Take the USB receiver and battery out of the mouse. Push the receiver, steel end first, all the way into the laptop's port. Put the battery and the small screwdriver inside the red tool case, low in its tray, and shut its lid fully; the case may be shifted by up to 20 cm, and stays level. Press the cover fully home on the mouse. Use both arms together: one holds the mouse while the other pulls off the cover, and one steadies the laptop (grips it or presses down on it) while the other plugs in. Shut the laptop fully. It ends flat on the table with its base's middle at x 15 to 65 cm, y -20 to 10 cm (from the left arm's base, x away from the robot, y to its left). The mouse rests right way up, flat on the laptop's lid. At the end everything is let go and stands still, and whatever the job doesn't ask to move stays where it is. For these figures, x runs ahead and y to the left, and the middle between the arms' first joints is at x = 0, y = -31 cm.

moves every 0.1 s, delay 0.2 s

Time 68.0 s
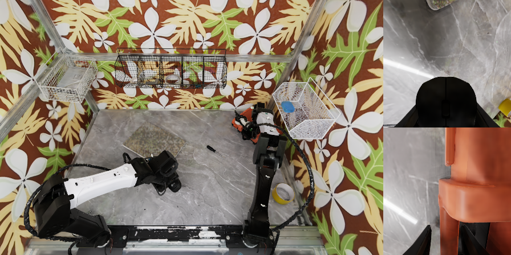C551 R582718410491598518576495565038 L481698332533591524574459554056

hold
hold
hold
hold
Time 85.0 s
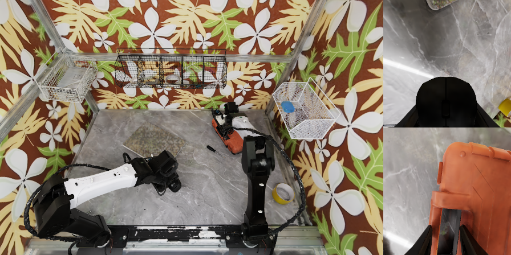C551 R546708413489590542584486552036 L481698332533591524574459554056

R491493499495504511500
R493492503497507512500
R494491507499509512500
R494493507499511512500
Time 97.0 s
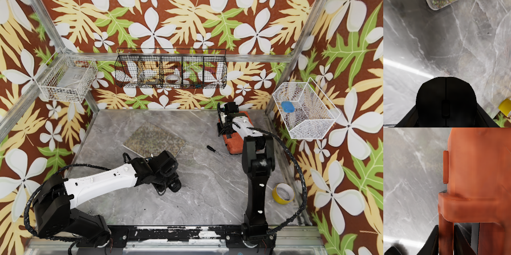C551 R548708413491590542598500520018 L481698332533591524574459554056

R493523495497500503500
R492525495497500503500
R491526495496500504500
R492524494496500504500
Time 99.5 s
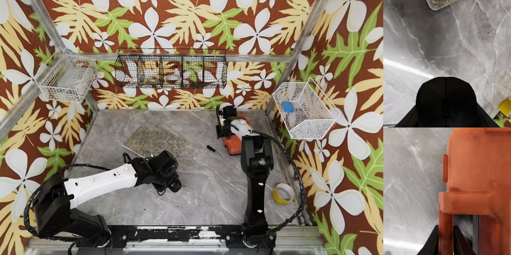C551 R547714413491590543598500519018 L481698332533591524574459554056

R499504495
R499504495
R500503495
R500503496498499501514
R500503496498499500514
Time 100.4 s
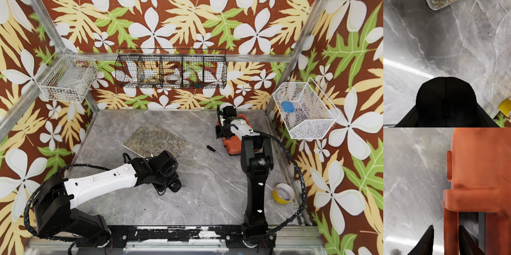C551 R545714412488590541598505517031 L481698332533591524574459554056

R505501501501498496500
R505501502502498496500
R505500501504495495500
R504499501506492494500
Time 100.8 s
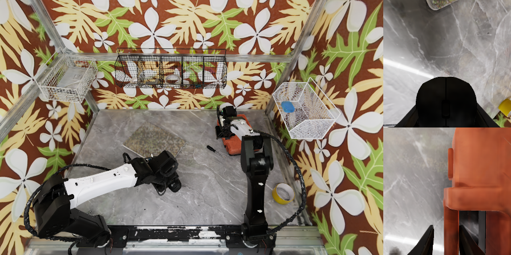C551 R545714412488591540598504519031 L481698332533591524574459554056

R503497500508488493500
R502491501511486493500
R501485503513484493500
R502484501513483492500
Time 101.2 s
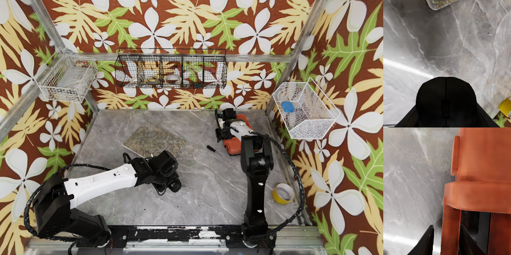C551 R546717411489590541596498528031 L481698332533591524574459554056

R502485500513482492500
R501484502514481492500
R499484504512485495500
R499484506510489497500
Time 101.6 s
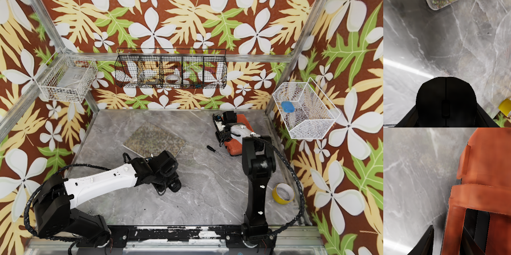C551 R546717410490588547590488541031 L481698332533591524574459554056

R498485507508493500500
R498485507507495501500
R498485507507496501500
R498485507507497502500
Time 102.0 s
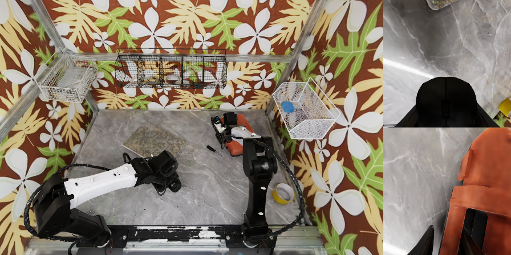C551 R546716409490586549586483548031 L481698332533591524574459554056

R498486507506497502500
R498486506505498502500
R497487506505499502500
R497489505504499502500
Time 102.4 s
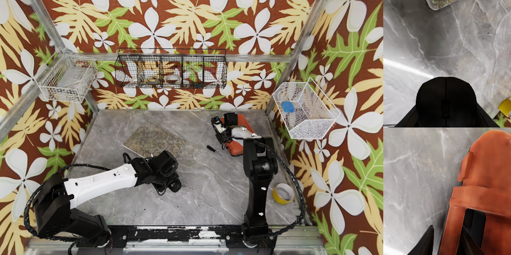C551 R546716409489585551585481550031 L481698332533591524574459554056

R499495501
R502506496497502500500
R504511494495503499500
R504511494495503499500
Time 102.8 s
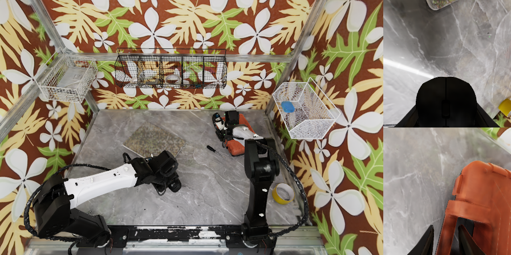C551 R545710413485581557583480551031 L481698332533591524574459554056

R504511494495503499500
R504510495496503499500
R503509496497502499500
R502508497498502499500
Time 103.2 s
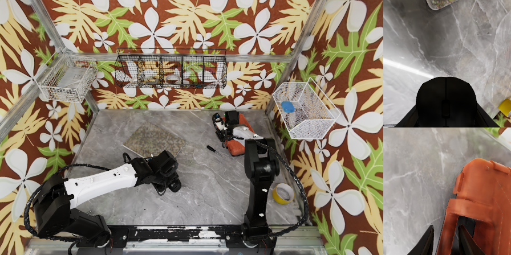C551 R545710412485582556584480551031 L481698332533591524574459554056

R502507498
R501507498
R500506499
R499505499
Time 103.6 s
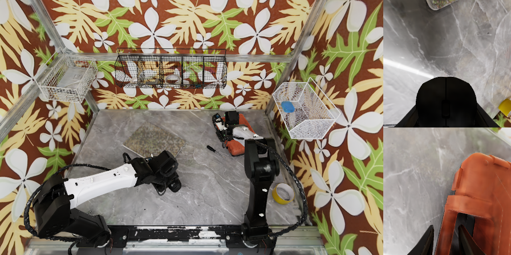C551 R546711411487582555585480549031 L481698332533591524574459554056

R499504499
R499502500
hold
hold
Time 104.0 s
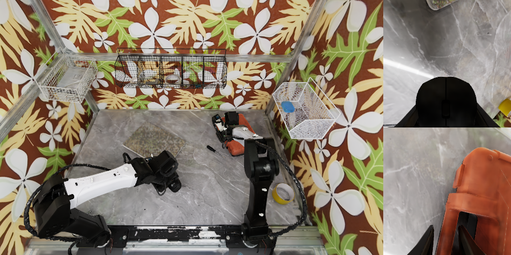C551 R546712411487583554585481549031 L481698332533591524574459554056

hold
R499498501
R500498501
R500498501500497501500
R500498500500495501500
R499498500500493502500
R499498500500492502500
R499498500499491502500
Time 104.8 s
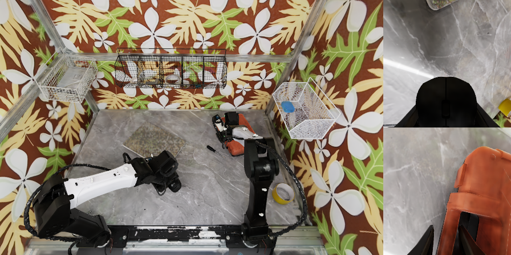C551 R546713411486583554584481551031 L481698332533591524574459554056

R498497499499490502500
R498496500500492502493
R499495501501494502493
R498496501500495502500
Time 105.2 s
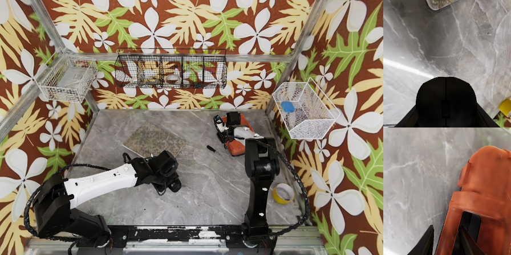C551 R546713410482583552581483555030 L481698332533591524574459554056

R496496501501495501500
R495496501501495501500
R496496501501495501500
R496496501501496501500
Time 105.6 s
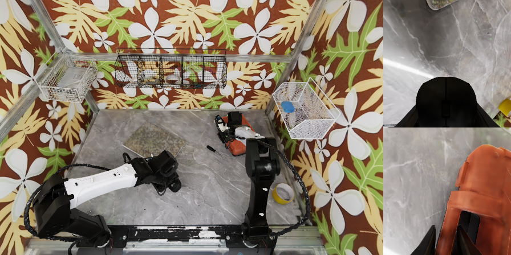C551 R547713410481583552581483556027 L481698332533591524574459554056

R496496501501497501500
R496496502
R498496502
R499497503
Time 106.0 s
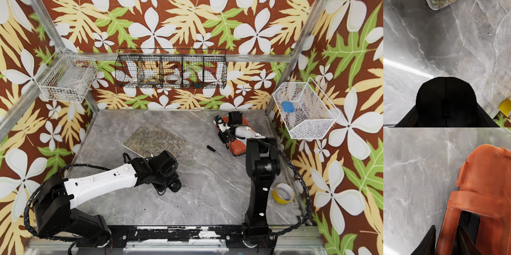C551 R546713410480584551580484558027 L481698332533591524574459554056

R499497503
R499497503
R499497503
R499497503
R499497503
R499497503
R500497503
R500497503
R500497502
R500497502
R500497502
R500497502
R500498502
R500498502
R500497502
R500498502
R500498502
R500498502
R500498502
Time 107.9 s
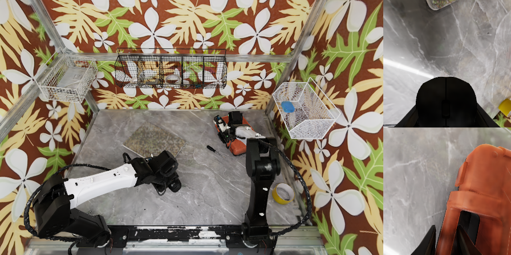C551 R546713410479584551580485559026 L481698332533591524574459554056

R500498502
R500498502
R500498501
R500498501
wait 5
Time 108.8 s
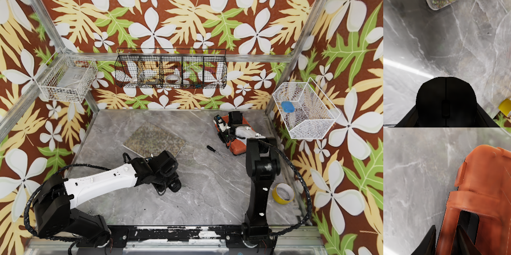C551 R546713410479583551580484559026 L481698332533591524574459554056

R500497500
R500496500500499499500
R500493500500498499500
R500491500500497499500
R501490499500496499495
R501491497499495499495
R501492495498494499500
R501492494498494500500
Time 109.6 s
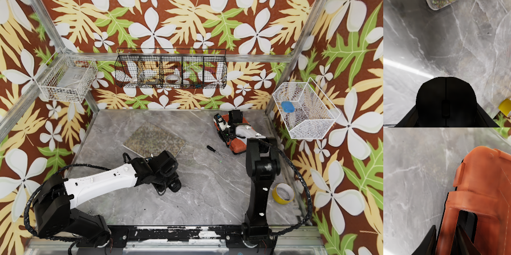C551 R546711412478582553579483559025 L481698332533591524574459554056

R501493493497495500500
R502493492497495500500
R502492493497496499500
R502492493497497499500
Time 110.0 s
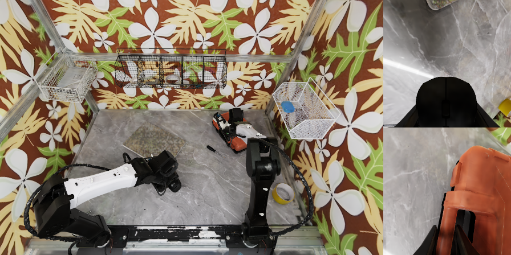C551 R545709412476582552577483562023 L481698332533591524574459554056

R502494493498497499500
R502495493498498499500
R502496493498498499500
R503496493
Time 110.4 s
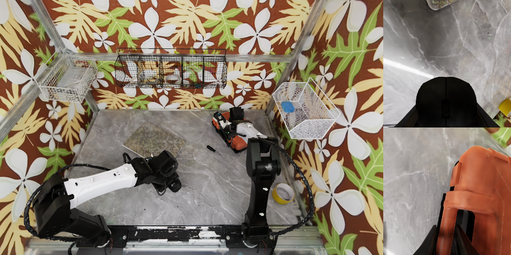C551 R545707412475582551576483563023 L481698332533591524574459554056

R502497493
R502497493
R502497493
R502497493
R502497494
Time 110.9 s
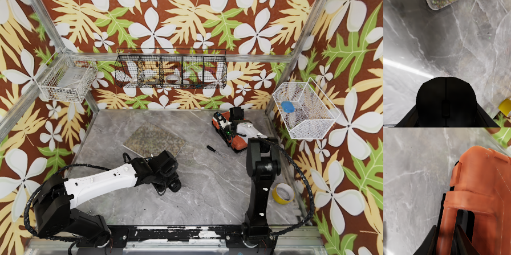C551 R545707412475582551575483564023 L481698332533591524574459554056

R502498495
R502500497
R502501498
R501502499
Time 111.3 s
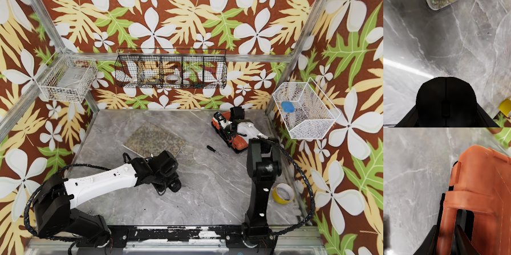C551 R545706411474583550574483566023 L481698332533591524574459554056

R501502499
R501502499
R501502499
R501502499
R501502499
R501502499
R501502499
R501502499
R501502499
R501502499
R501502499
R501502499
R501501499503498494500
R502500499506496487500
R502499499509499482495
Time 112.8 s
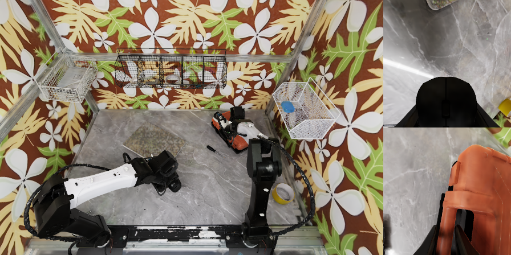C551 R545706411475583550574484565023 L481698332533591524574459554056

R502498502512502479495
R500496505515505479495
R500493508517506479506
R500490511518507480500
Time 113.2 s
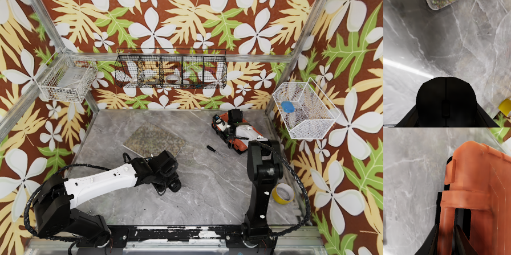C551 R547707408487583554572471563021 L481698332533591524574459554056

R501487513519509480500
R502485513520510480505
R502483513521510481500
R501482513522510481500
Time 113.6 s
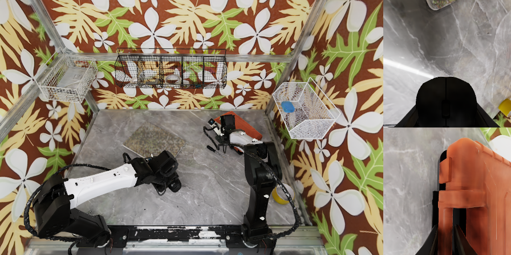C551 R547708407505578563568451555020 L481698332533591524574459554056

R502479513523510481500
R503477513523509480500
R504476513523507478500
R505476513522506477500
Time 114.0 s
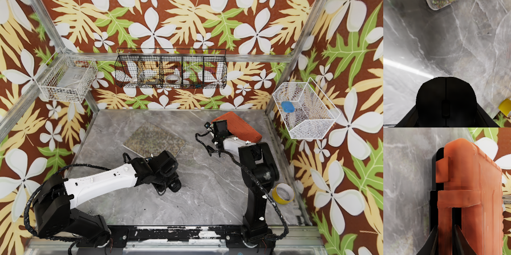C551 R546708406521567571560434544019 L481698332533591524574459554056

R505476513522505476500
R505478513521504475514
R505482512520504475500
R504489509515504481495
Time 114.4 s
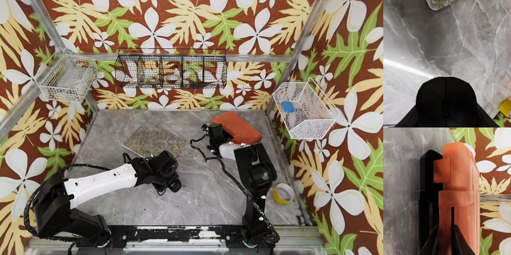C551 R547703407534550580545417533020 L481698332533591524574459554056

R503494507511504488486
R504494506509505494492
R503496505507504496500
R502501503505504497500
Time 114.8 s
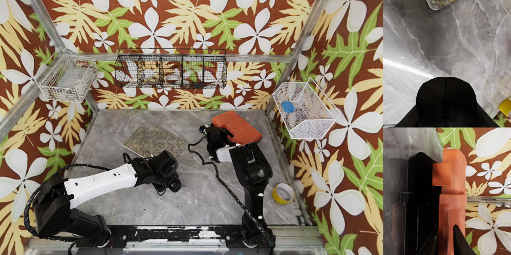C551 R547700409540535585530408524018 L481698332533591524574459554056

R502504503504504498500
R502504502503503499500
R502503501502502499500
hold
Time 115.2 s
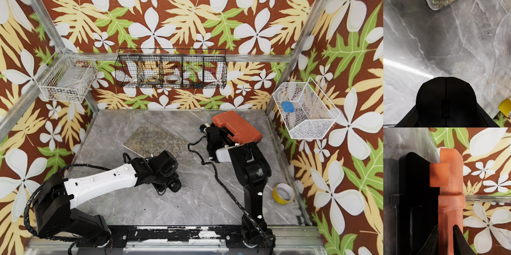C551 R547699410542531585528406520018 L481698332533591524574459554056

hold
hold
hold
hold
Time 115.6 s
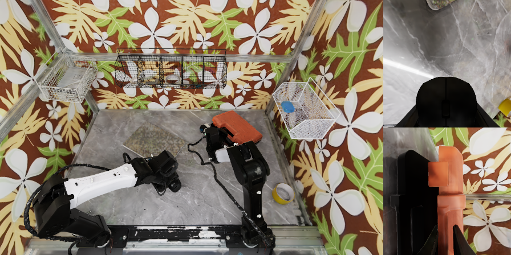C551 R548700410544529585528406518018 L481698332533591524574459554056

hold
R499499500499500500494
R500498501498500500494
R501497501497500499491
R501496501497500499493
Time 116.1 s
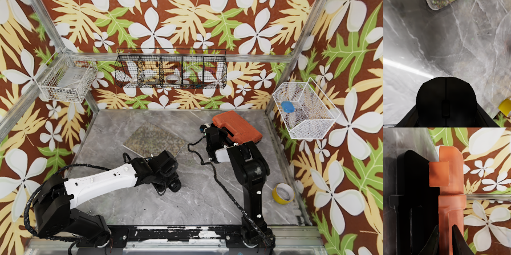C551 R548700410544529585528406518014 L481698332533591524574459554056

R500494501496500499494
R501492501495500501495
R501487500493499504495
R501482499492499507495
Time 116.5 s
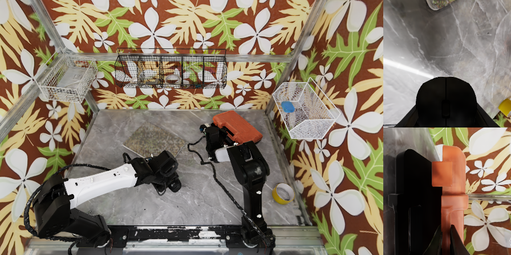C551 R548699410545529585526405519009 L481698332533591524574459554056

R502477498490498511504
R502474498488497515500
R504472498487497516500
R504470498486497517500
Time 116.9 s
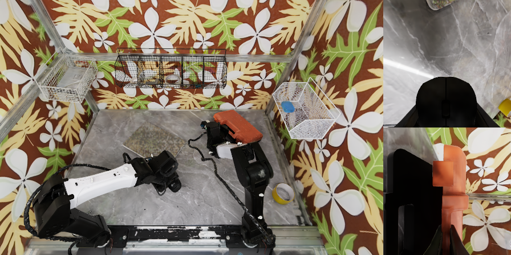C551 R549694412544535583530408523009 L481698332533591524574459554056

R505471499486496518500
R505471499485496519500
R507472500485495519500
R508471500485495519500
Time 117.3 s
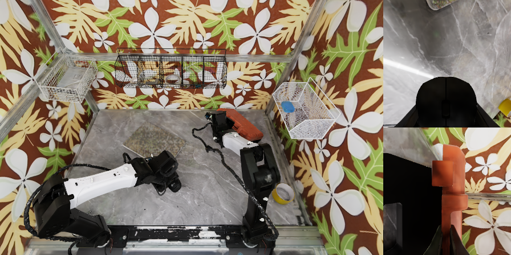C551 R553686414539549578544416532009 L481698332533591524574459554056

R510472502485495519500
R512473504486496518500
R506481502490497512500
R500488497494497507500
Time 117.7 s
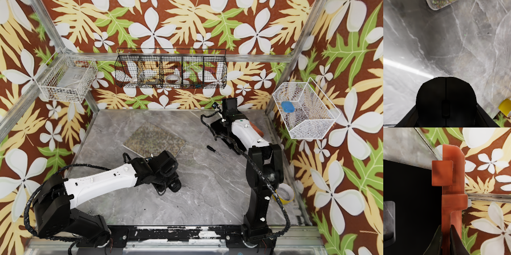C551 R558678417527565571558430542009 L481698332533591524574459554056

R496492494497497503500
R496493494498497502500
R495493494498497502500
R495493494498497502500
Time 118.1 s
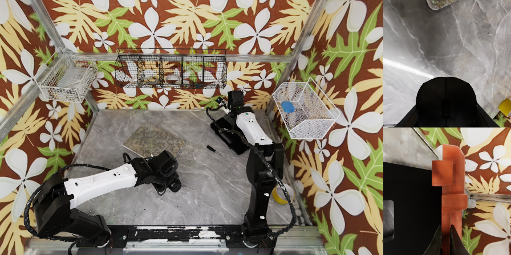C551 R560676419523570567562436546009 L481698332533591524574459554056

R496493494498497502500
R497494495498498502500
R498495496
R498496497
R500496498
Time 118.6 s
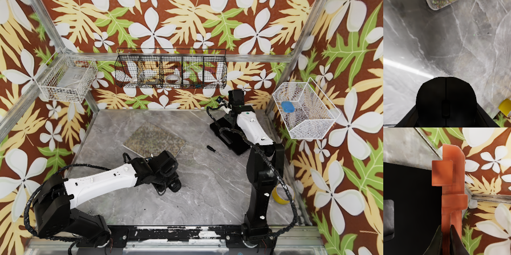C551 R559675418520572566563438547009 L481698332533591524574459554056

R500497498
R500497498
R501497498
R501497498
R500497499
R500498499
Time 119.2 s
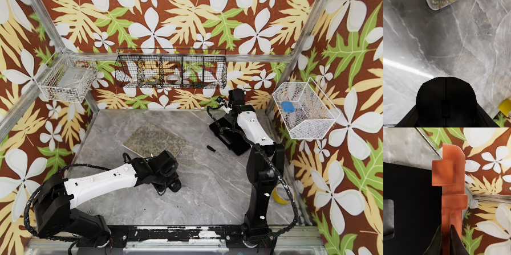C551 R559675418520573566563439548009 L481698332533591524574459554056

R500498500
R500498500
R501498501
R501498501
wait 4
R501498501501500499514
R500498501501500499514
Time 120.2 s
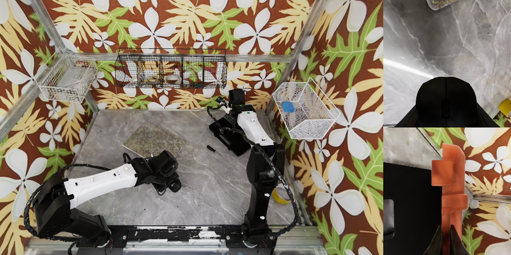C551 R559675417519573566563440549009 L481698332533591524574459554056

R500500501501501500510
R500506502
R499510503
R499510503
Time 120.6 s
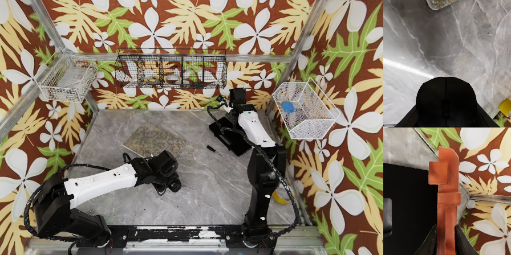C551 R559672417520571567562438548022 L481698332533591524574459554056

R499510503
R499510503
R499510502
R499509503
R500509502
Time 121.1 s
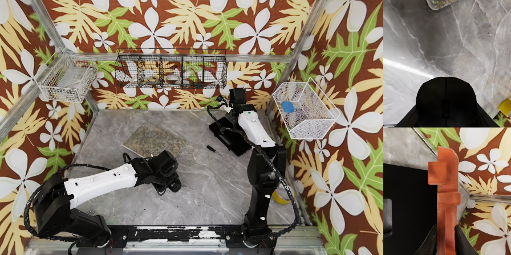C551 R559672417520571567562438547022 L481698332533591524574459554056

R500508501
R500506499
R500504498
R500504498
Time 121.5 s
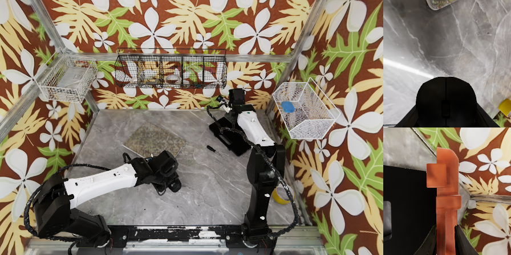C551 R559673418520571567563438547022 L481698332533591524574459554056

R500504498
R500504498
R500503498
R500503498
R500503498
R500503498
R500503498
R500503498
R500502499
R500502499
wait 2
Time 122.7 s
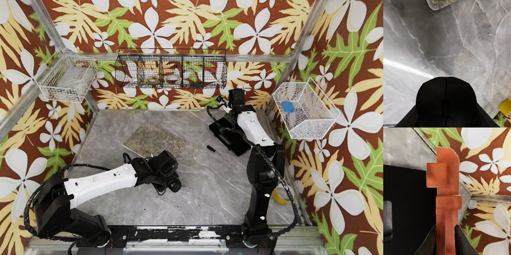C551 R559674418520572567563438547022 L481698332533591524574459554056

hold
R507498501
R513496503500499499500
R518493507
R524488510501498499500
R530482516
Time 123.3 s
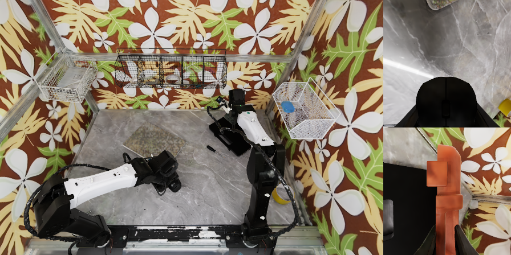C551 R559675417519573566563439549022 L481698332533591524574459554056

R531477519503499499500
R525479516503499499500
R520483513
R516487509
